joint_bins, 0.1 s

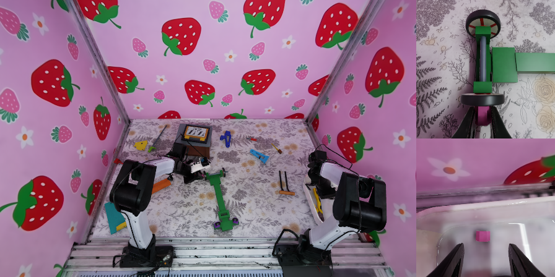R joints -17 94 49 -38 40 74, 241 -490 52, -8 -65 -76, -100 9 3, 55. L joints -16 107 58 -19 35 56, 340 102 31, 11 -63 -76, -98 -18 0, 17. Camera -122 61 885, 64 0 -77, -1 -100 -1

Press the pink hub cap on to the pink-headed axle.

127 131 129 129 128 130 135 128 128 128 128 128 128 11
